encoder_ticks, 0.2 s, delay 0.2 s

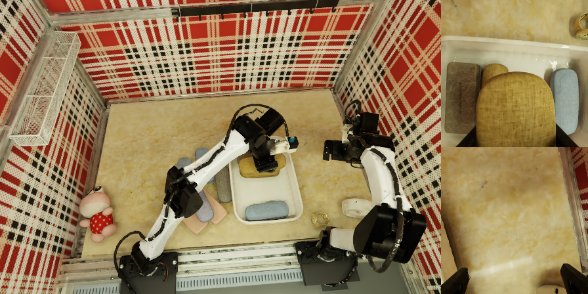R joints -18 77 64 -54 -1 -5, 297 -390 167, 39 -9 -92, -22 -98 0, 92. L joints -53 135 140 -76 14 30, 281 -136 176, -2 -40 -91, -100 -6 5, 61. Camera -115 46 977, 51 -2 -86, -7 -100 -2
1848,2921,2775,1436,2031,1994,92,1443,3578,3640,1180,2206,2392,61

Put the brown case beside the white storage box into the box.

1848,2921,2775,1436,2031,1994,92,1440,3650,3682,1138,2265,2405,20
